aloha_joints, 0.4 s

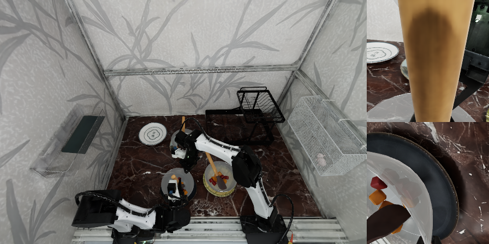R joints 47 124 107 -73 -20 -3, 241 42 91, -25 23 -94, 72 -60 -34, 6. L joints -90 78 17 34 -84 -34, 164 86 149, 99 -10 -5, -10 -99 12, 17. Camera -132 36 904, 67 1 -75, -3 -100 -4
[-1.578, 1.355, 0.291, 0.592, -1.465, -0.591, 0.18, 0.827, 2.167, 1.867, -1.276, -0.352, -0.048, 0.07]

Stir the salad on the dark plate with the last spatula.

[-1.580, 1.284, 0.255, 0.549, -1.441, -0.355, 0.00, 0.827, 2.167, 1.867, -1.276, -0.352, -0.048, 0.02]
